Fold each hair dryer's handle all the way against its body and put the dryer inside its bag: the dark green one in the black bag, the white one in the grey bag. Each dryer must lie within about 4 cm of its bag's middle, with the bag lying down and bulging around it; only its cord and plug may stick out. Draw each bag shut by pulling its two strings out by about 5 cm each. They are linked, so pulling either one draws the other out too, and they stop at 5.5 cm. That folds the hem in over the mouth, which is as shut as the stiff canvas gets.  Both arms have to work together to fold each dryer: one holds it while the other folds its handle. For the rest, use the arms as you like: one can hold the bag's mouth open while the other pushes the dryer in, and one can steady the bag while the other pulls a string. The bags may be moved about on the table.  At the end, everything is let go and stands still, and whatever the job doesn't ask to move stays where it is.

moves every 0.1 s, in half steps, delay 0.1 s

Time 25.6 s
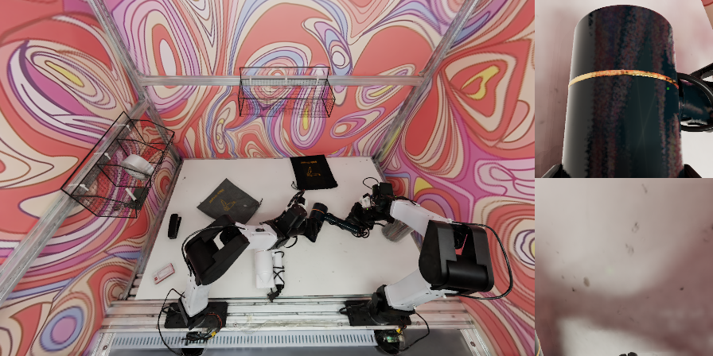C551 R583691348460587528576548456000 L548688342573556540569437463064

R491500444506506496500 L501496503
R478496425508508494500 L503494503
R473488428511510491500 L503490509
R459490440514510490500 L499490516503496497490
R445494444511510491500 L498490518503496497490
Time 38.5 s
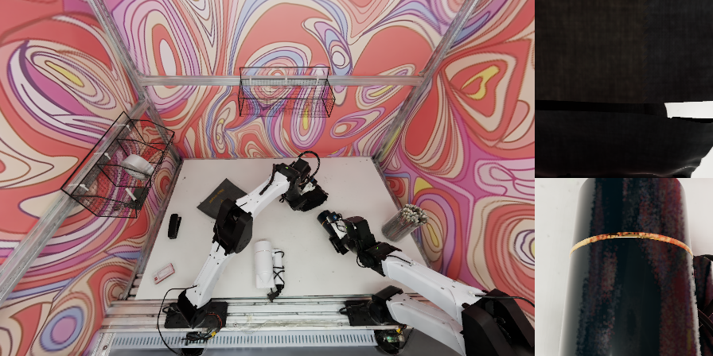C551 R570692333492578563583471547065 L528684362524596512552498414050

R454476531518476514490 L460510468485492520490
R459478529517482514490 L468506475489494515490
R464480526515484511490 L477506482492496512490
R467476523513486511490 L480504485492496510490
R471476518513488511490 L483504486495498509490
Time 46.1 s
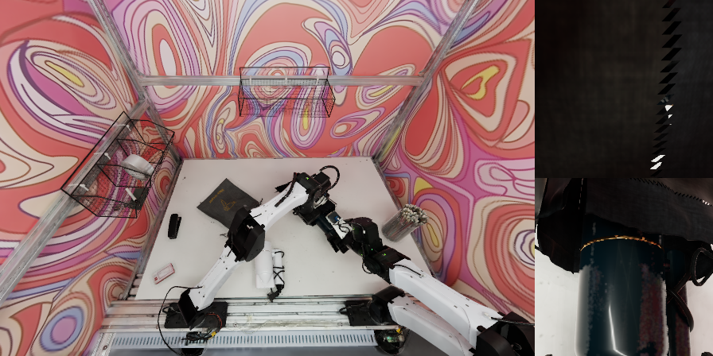C551 R565682333476567571579471554079 L536686346511599505555498417050

R538490437453538546500
R536504442449546559500
R526504445450546568500
R517500449453546573460
R512496451457546574460
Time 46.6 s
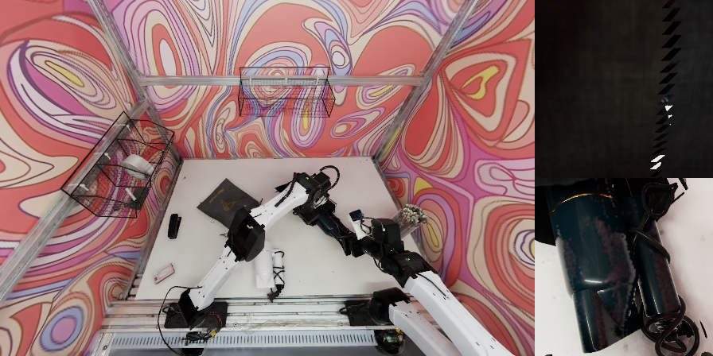C551 R575679325476575562595505531069 L536686346511599505555498417050

R503504459462540570460
R497514463469534563460
R487530475479520546470
R480548483486508531495
R475560492491500520500
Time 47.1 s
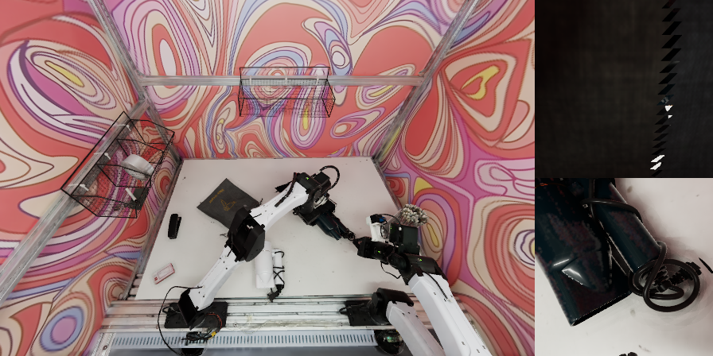C551 R580681320468576557592539500000 L536686346511599505555498417050

R479556508500500513500
R472530533513500513500
R463506555521498513500
R460488571527500515500
R460480577530502516500
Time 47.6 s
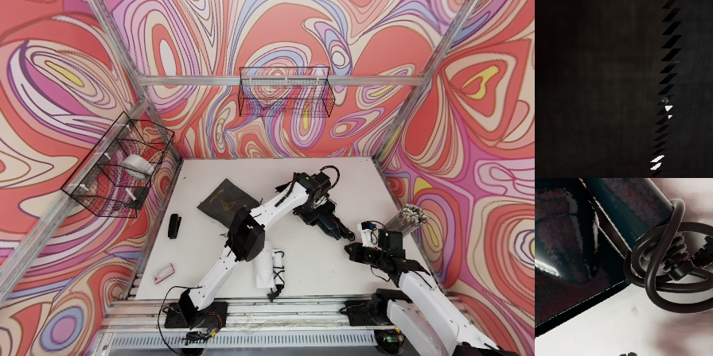C551 R574695320460575552588547499000 L536686346511599505555498417050

R462476576530504518500
R464474577530504516500
R464472577530504516500
R464466579535504516500
R465462581537504516500
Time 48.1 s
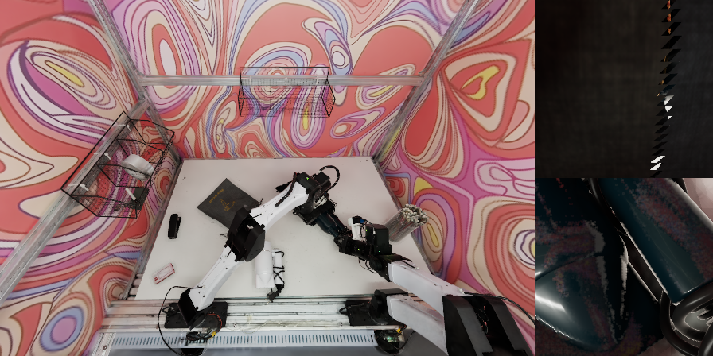C551 R567697329454568557584555502000 L536686346511599506555499417050

R465458581537504516500
R465456581537504516500
R466456579537504516500
R465454581537506514500
R464450583539506515500
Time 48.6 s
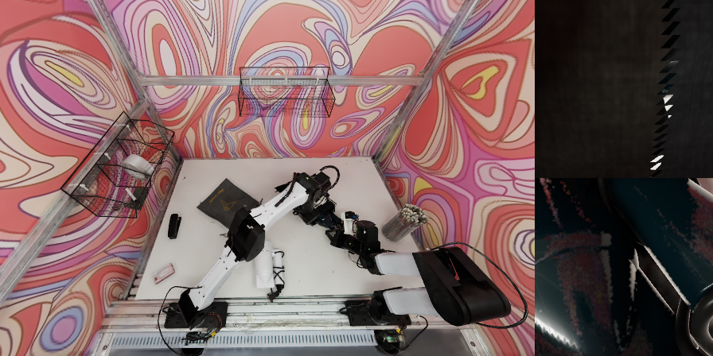C551 R560698338449558564579561508000 L536686346511599506556499417050

R467450582537506514500
R470450579535506516500
R471450575533506515500
R472450573533504515500
R474456565529504514500
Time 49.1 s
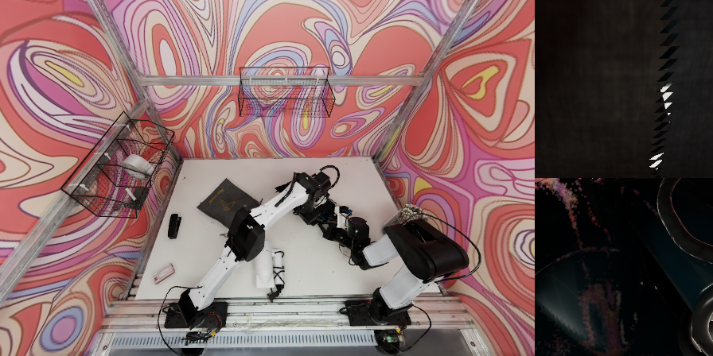C551 R554697348446546571575564515000 L536686347512599506556498417050

R476460560528504511500 L502500492
R482468542520504509500 L507500485
R493472529515506507500 L504502487
R499476523511506504500 L501502490
R499478521510506503500 L501500492
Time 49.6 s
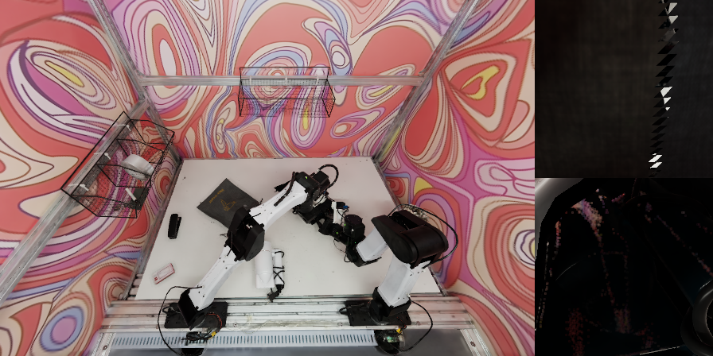C551 R551695354444537574572566521000 L536686347512599506557498418050

R499478521510504503500 L500500494
R499480521510504503500 L500502494
R500480519510504501500 L500502494
R501482515508504501500 L500500494
R501488509506502500500 L497500495
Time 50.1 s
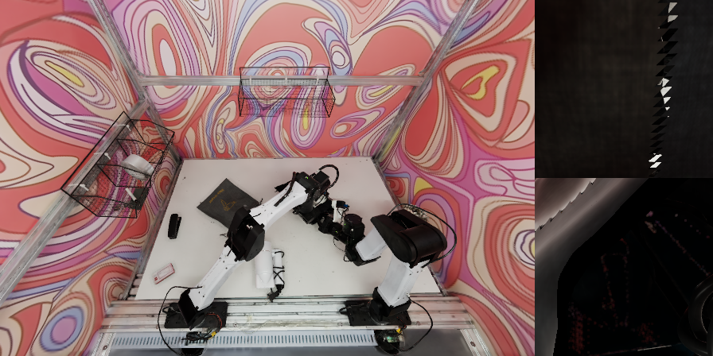C551 R551693356445535576572566521000 L537686347512599506556498417050

R501494504 L496502499
L496502499
L496500501
L496502501
L496500501
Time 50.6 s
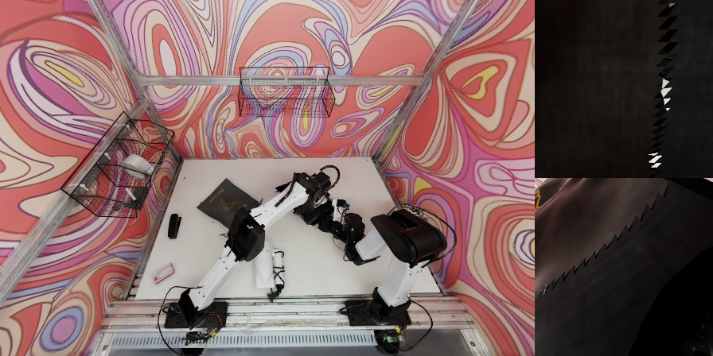C551 R551692357446533577572566522000 L537686346512599506555498417050

L496500501
L496500501
L496502501
L496500501
L496500501
L496500501
L496500501
L496500501
L496500501
L496502501
L496500501
R526494471 L496500501
R552486443
R575480419
R579470414 L499500504
R541486433497492501500 L505498510
R505510451491488501500 L505498510
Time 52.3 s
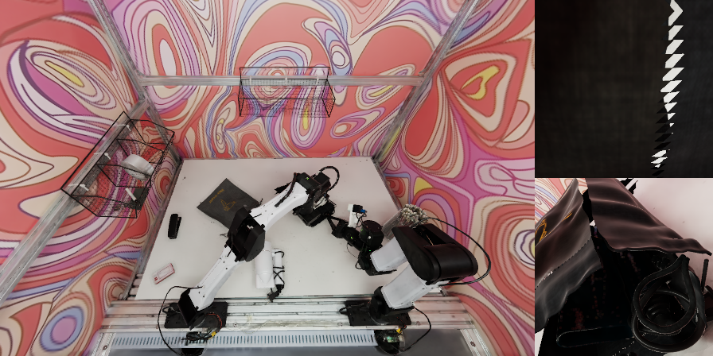C551 R565686348450529582573565521000 L536686345511599504555497416050

R483526467485486501500 L505498510
R485530470485488501500 L506498508
R488528473485492501500 L506498508
R489524475487494502500 L506498508
R494520481489496503500 L506498508
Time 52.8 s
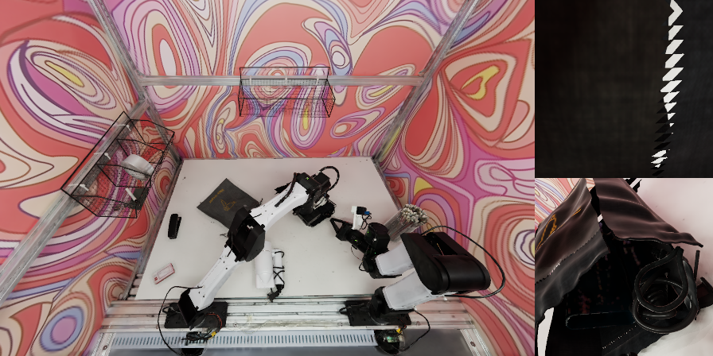C551 R565686346447530580572565524000 L536686345511599504555497416050

R494510487493496502500 L506498508
R496502494 L504498506
L504498506
L504498506
L505498504
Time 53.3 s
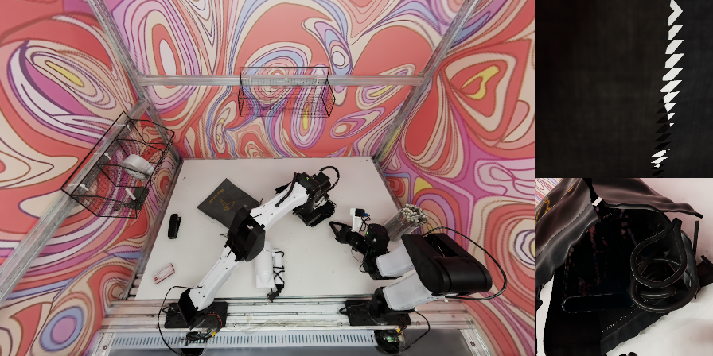C551 R564688343445533577571567522000 L536686345511599504555497416050

L505498504
L505500504
L503500505
L503498503
L503500503
hold
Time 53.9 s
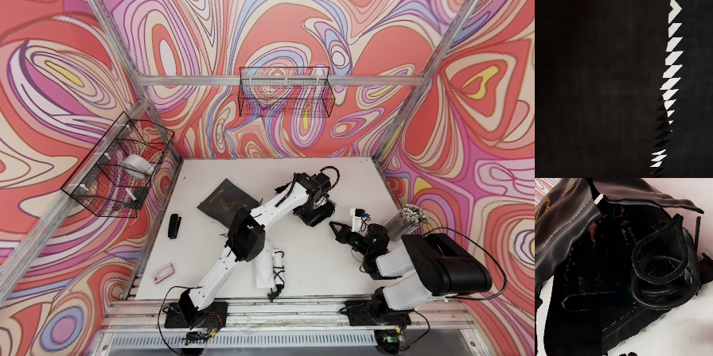C551 R564688343445533577571567522000 L536686345511599504556497417050

hold
hold
hold
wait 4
R484502516
R467506531
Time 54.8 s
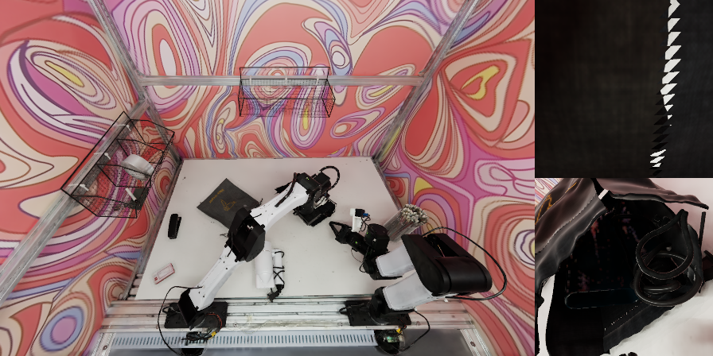C551 R564688343445533577571567522000 L537686345512599505556497417050

R455510546
R465506556503508499500
R482498549504510499500
R491496546504512499500
R494498542504510499500
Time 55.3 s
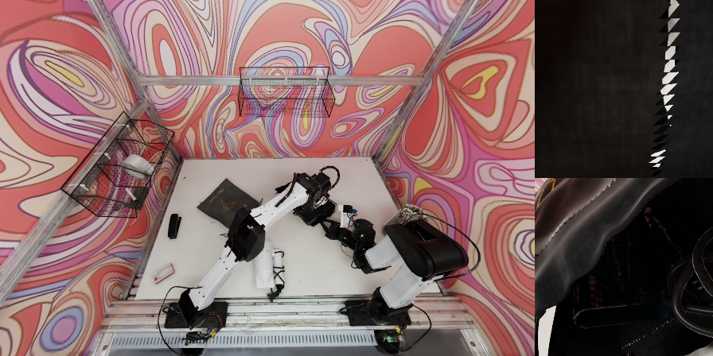C551 R555690348442534574570567524000 L537686345512599505556497417050

R494500536503508499500
R495500534503508499500
R496500530503506499500
R495504528501506498500
R498506525500506500500
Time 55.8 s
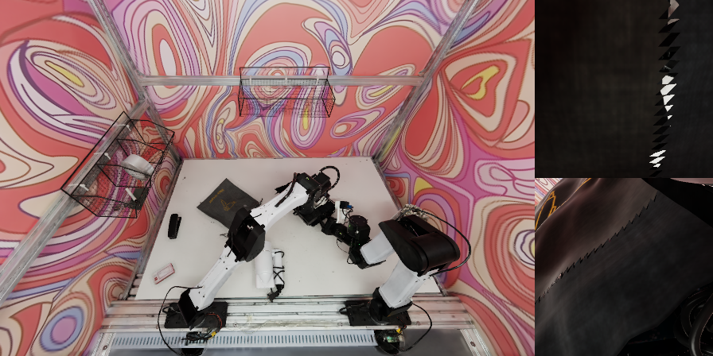C551 R552690353443533575571567524000 L537686345512599505556497417050

R499506523498506499500
R498506527
R496502526
R499504523
R503506518
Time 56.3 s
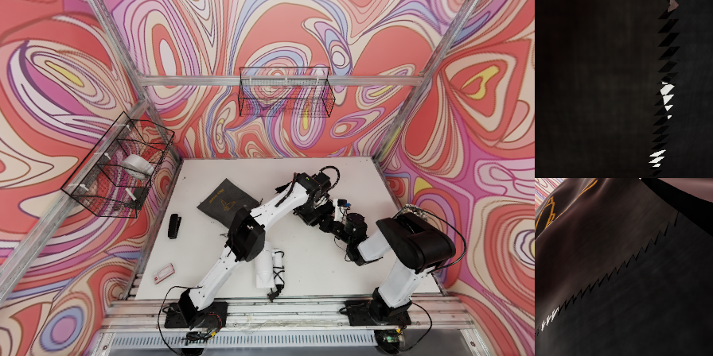C551 R550690355443533576570567524000 L537686346512599505555498417050

R506506515
R504506514
R504506514
R504504512
R503502509
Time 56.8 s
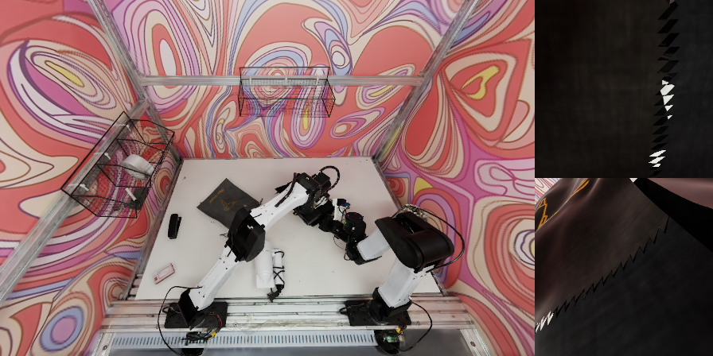C551 R550690356444534576571567522000 L537686346512599505555498417050

R503500505
R501498504
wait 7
R526494473
R554488444
R574486415
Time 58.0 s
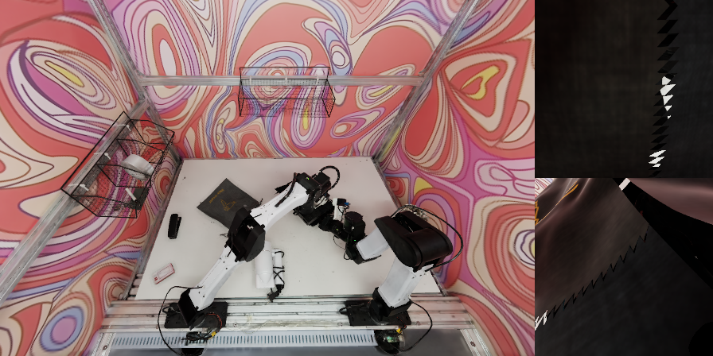C551 R552691356446534577572566521000 L537686346512599505555498417050

R578482404
R541490427503490499500
R508504450499486497500
R487516468494484498500
R488518471492488499500
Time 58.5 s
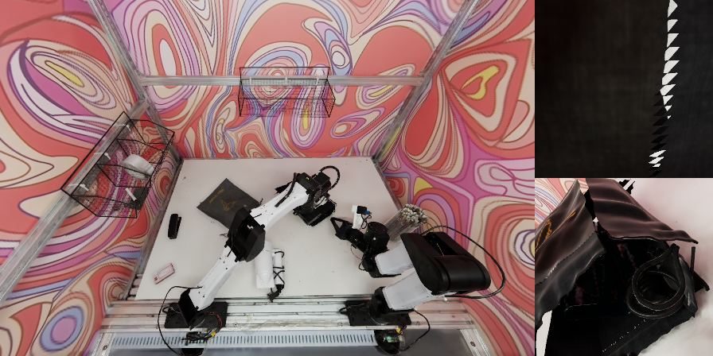C551 R565686347449531581572566521000 L537686346512599505555498417050

R492518474494490500500
R491516476494492500500
R494512481496494499500
R497508489
R500504494
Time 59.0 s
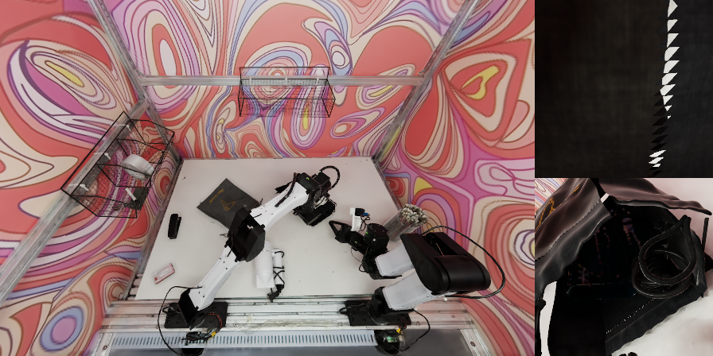C551 R564688344446532577571566522000 L537686346512599505555498417050

hold
hold
hold
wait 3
R514472509485498499500
R524448516472496497500
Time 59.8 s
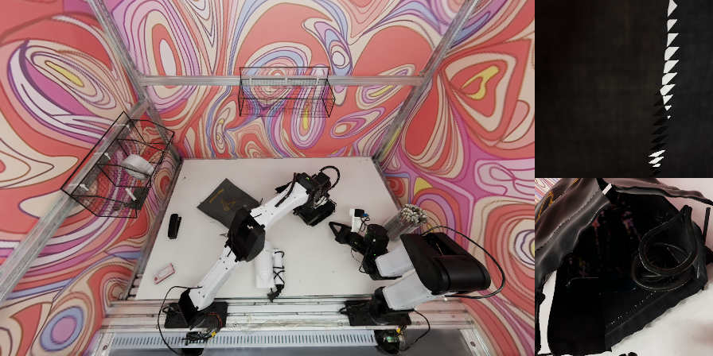C551 R564688343445533576571566523000 L537686346512599505555498417050

R524444516472494497500
R520472504450490498500
R518514485427488499500
R513516481435490500500
R508490490441486500500
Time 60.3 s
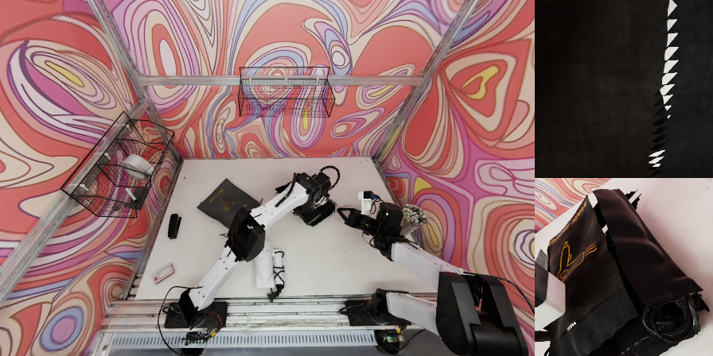C551 R571672351446543572573567515000 L537686346512599505555498417050

R502484494439482501500
R491484520436476502500
R477492532438470503500
R456518532438466503500
R444528530442464504500
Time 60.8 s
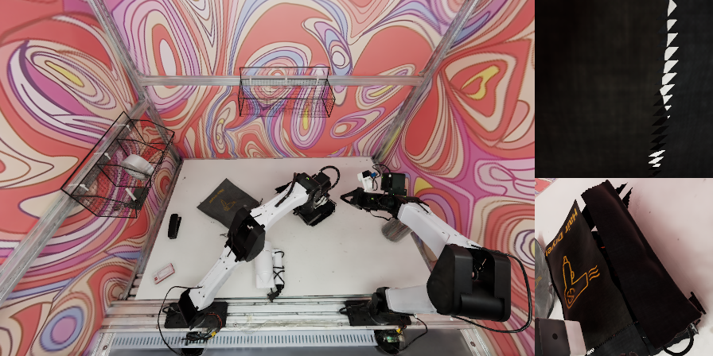C551 R573664360441560554574568504000 L537686346512599505555498417050

R446524512454470506500
R449520515458470507500
R448514523458470507500
R451510526464472507500
R438518515464474507500
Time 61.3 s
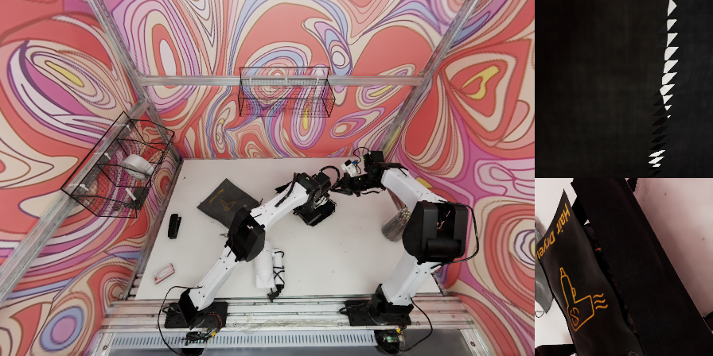C551 R565667373434571525573568501000 L537686346512599505555498417050

R427522503462474506500
R420520512464476507500
R409526502468480506500
R407530482473488506500
R403530474475494505500
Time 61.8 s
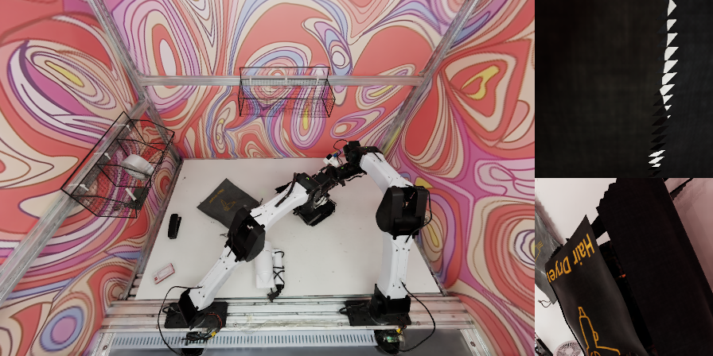C551 R552670381431572506572569503000 L537686346512599505555498417050

R426522482482498505500
R430536488484502503500
R431552492486504504500
R446550493487504502500
R460548495489502503500
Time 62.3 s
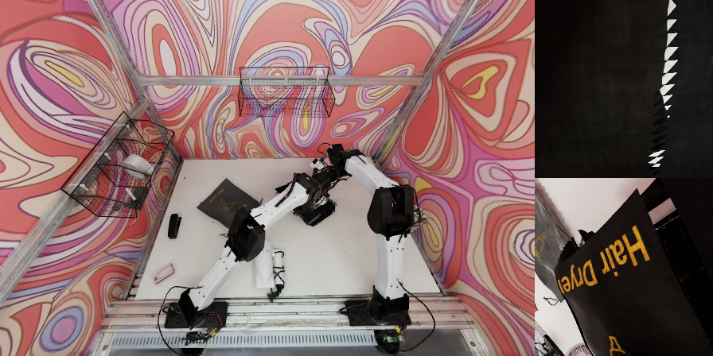C551 R539674378430571501571570501000 L537686346512599505555498417050

R477550501491502501500
R490566499489502501500
R496580494488502498500
R501578492485502493500
R506578489485502489500
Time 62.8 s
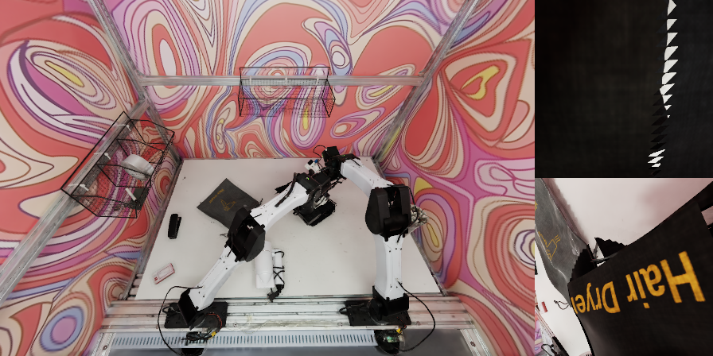C551 R534675379425566502566575504000 L537686346512599505555498417050

R506578487484502484500 L497504497505500491490
R509578486483502482500 L491508495512500483490
R509576486483504482500 L492510493517500474490
R509572486483504482500 L492512493519500473490
R510564489485504482500 L495512496520500471490
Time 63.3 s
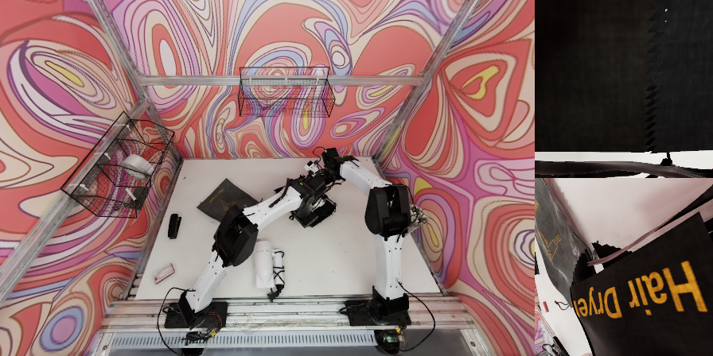C551 R533677379424565502565576503000 L535687344521597511555497417050

R510554489486502485500 L498512499522500471490
R511542491490502486500 L494500500521502475490
R509528492493502489500 L491490501518502478490
R512524496495502490500 L486476498513502485490
R512522496494502492500 L481474494508500490490
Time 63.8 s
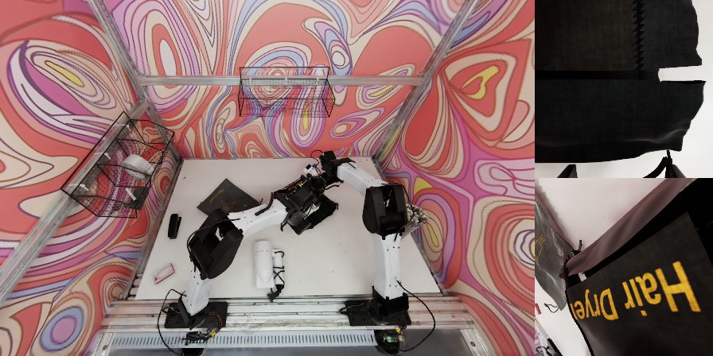C551 R533682378426567500567574501000 L532689341534592520555498416050

R512522496494502492500 L479470493506500494490
R512522496494502492500 L479468493504500495490
R512522496494502492500 L477466493504500495490
R512520496494502492500 L477468493
R512520496494502492500 L480472496
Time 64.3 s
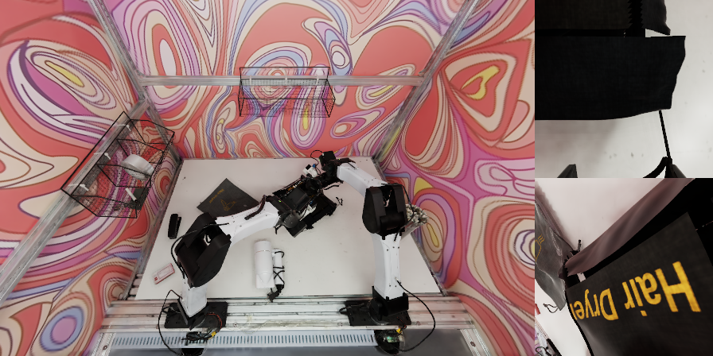C551 R533682378426568500568574501000 L527685337536591521554498416049

R510520495494502492500 L484476499
R510520495494502492500 L485478499
R512520496494502492500 L484478499
R511520497494502492500 L482474496
R513520498494502492500 L483472494
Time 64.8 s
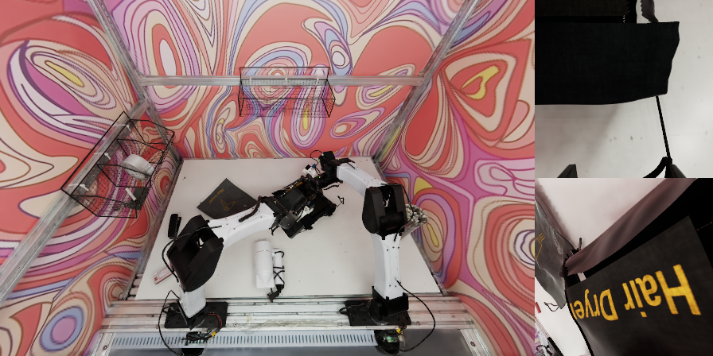C551 R532682377426567499567574501000 L525683336536591521554498416049

R513520500497502491500 L481472494
R515522501497504491500 L484472497
R518522504497504491500 L489474501503496497490
R518522504497504491500 L492474504503496497490
R518522504497504491500 L494474504504496495490
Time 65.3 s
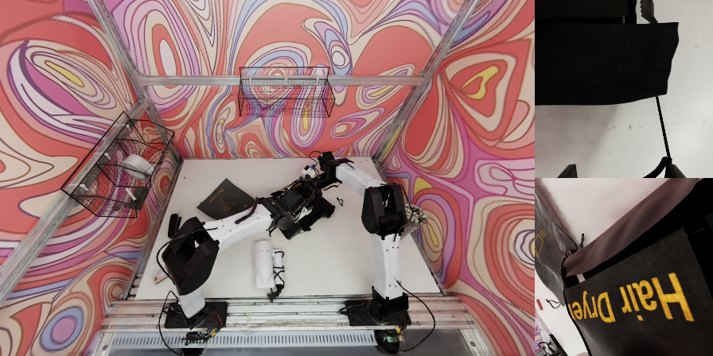C551 R531682376426567497567574501000 L523683334536591521553498415049

R520522504499504491500 L494474504504496495490
R518522504497504489500 L494476504503496497490
R520522504497504489500 L496476507503496497490
R520524504497504489500 L499480508504496495490
R521524507497504489500 L501482511504496495490
R521524507500504487500 L503486511504496495490
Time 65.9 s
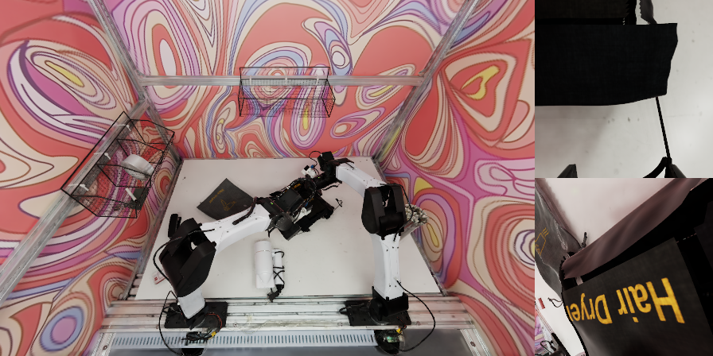C551 R531681376425566497566575500000 L522681333536591520553498415049

R521526507498504487500 L503490511504496495490
R521526507498504487500 L504492512503496497490
R523526507498504487500 L504494512
R522526505498504487500 L503494511
R522526505498504487500 L503494509
R522526505498504487500 L503494509503496497526
R522526505498504487500 L503494509503496497526
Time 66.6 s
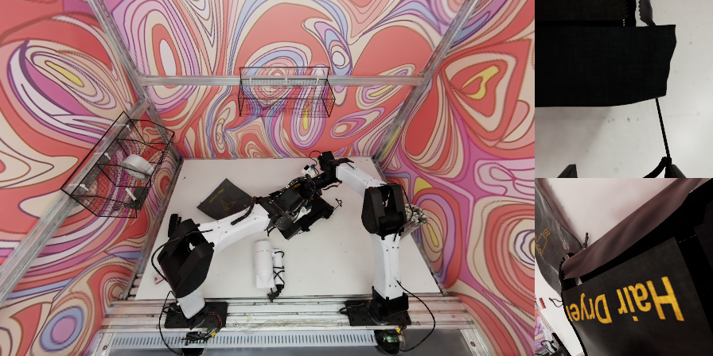C551 R531681376425566497566575501000 L522680333537591520553497415050

R522526505498504487500 L503496509503498499523
R518522504499504491500 L507520492497508503500
R518522504499504491500 L505546478490512511500
R518522504497504491500 L502552475487512513500
R518522502497504491500 L499548477490510511500
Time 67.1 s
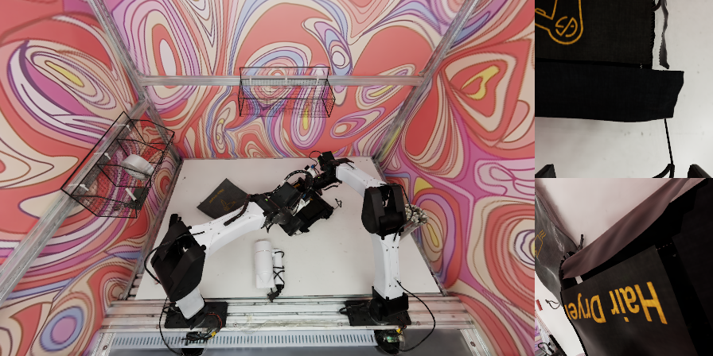C551 R531682377426567498567574500000 L522674338540587528558500419074

R525492502497504491500 L483506474491508510500
R532464504497504491500 L469462467494506504500
R539436502499504491500 L434446470498506499477
R537410502 L407432476502506492477
R519388481497498495540 L373458483506506487487
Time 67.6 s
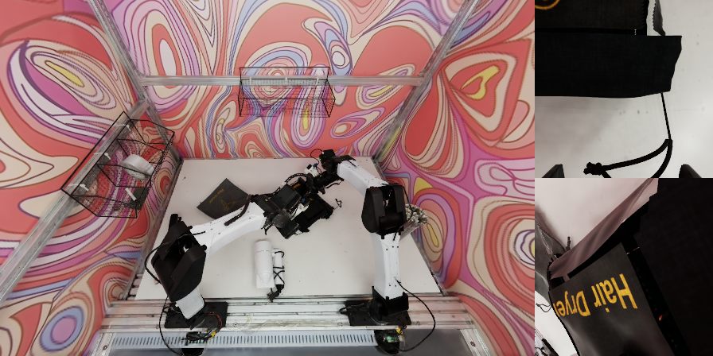C551 R536681377431573498573569497000 L517675334537590524555499416058

R497372463499494491540 L351494491506506489500
R467398420490492473540 L351526491506510489500
R441428379480490458540 L364532497509514484500
R421444350480490445536 L374530501514516482500
R420434347490494440517 L379530502518520478500
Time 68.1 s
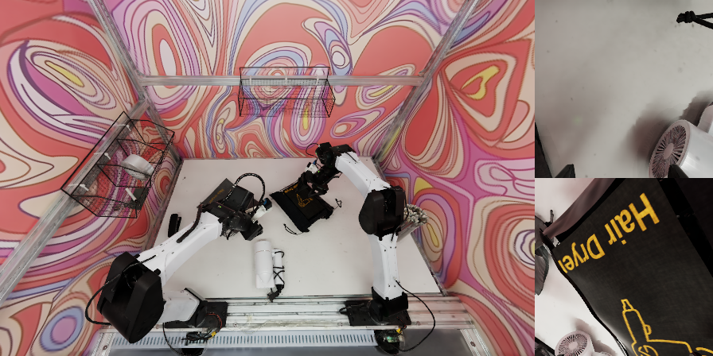C551 R536673371446583491584554495066 L488676333539588525557498418052

R432428355508498437500 L386534502520522479500
R442432361517502436500 L389538499521524480500
R444448362529506438500 L391544498521526480500
R444460362536506440500 L393548499521526480500
R446466364550506451500 L440532497518524485500
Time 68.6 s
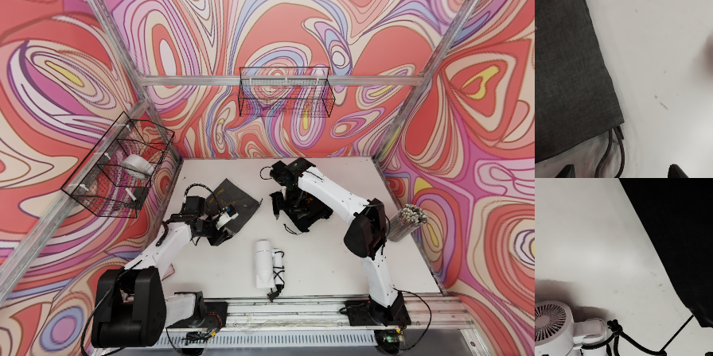C551 R516673338497599488600504508083 L455688334548583530557497418052

R444464374561504461500 L486512491514524488500
R446466383571504475500 L520492492514522490500
R441466392577500490500 L519490494508514490500
R439470398580498501500 L515492492505508491500
R433470402580494512500 L513494492503504490500
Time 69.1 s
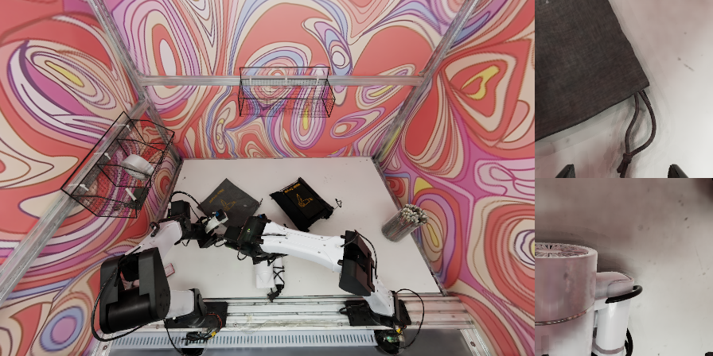C551 R504677310527594522594469516083 L449692335552580530550501413052

R429478407580490520500 L511496493501502492500
R429492407578488519500 L508496494
R455494445554496516500 L505496497
R476480484530504516500
R494458513513510519500
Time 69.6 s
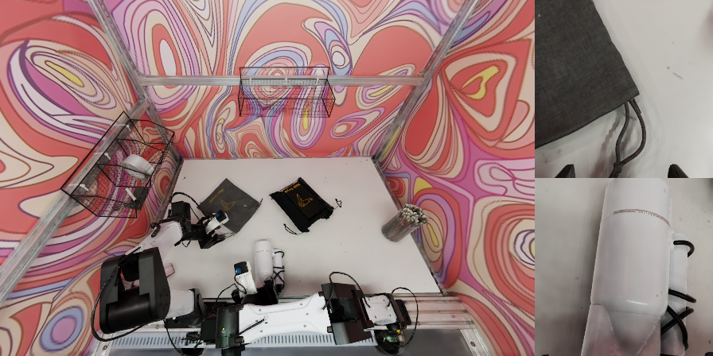C551 R490681286517571568591462517083 L451691334556577530547500412052

R497448522506512519500
R499452510501508515500
R497456501500506513500
R500462500499504510500
R504468499498502508500
